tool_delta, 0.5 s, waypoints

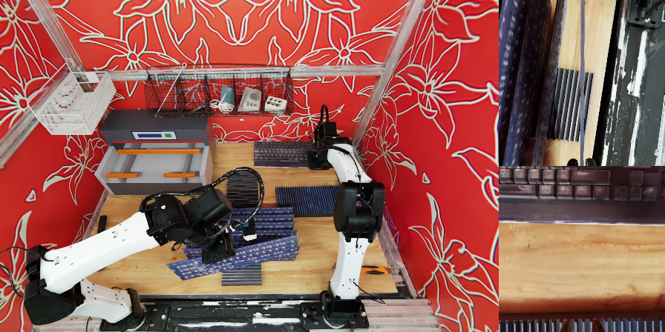R 256 749 629, 0 90 43, 100 0 0, 15. L -60 650 244, 47 88 -1, 15 -9 -98, 2. Camera 873, -1 76 64, 100 2 0

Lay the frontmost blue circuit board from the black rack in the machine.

R513458545497503502501 L510503463498526483498
